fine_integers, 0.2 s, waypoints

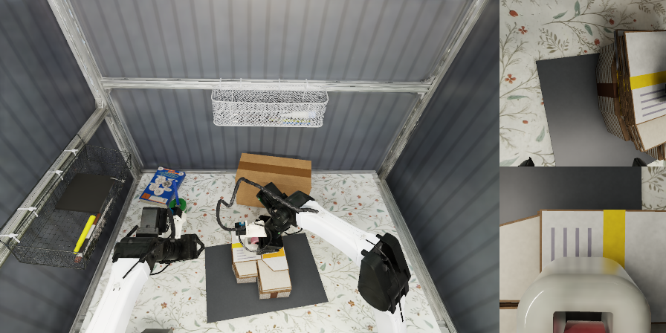R 301 51 133, -6 43 -90, 99 15 0, 54. L 252 252 180, 43 -36 -83, 2 -91 41, 60. Camera -84 62 902, 69 3 -72, 4 -100 0
30069,5101,13257,-18038,-21046,-4167,5357,25232,25222,18039,26673,1510,5929,5969

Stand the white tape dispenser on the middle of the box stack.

30459,5319,12057,-18060,-21062,-4122,1252,25235,25247,18097,26692,1567,6092,5956
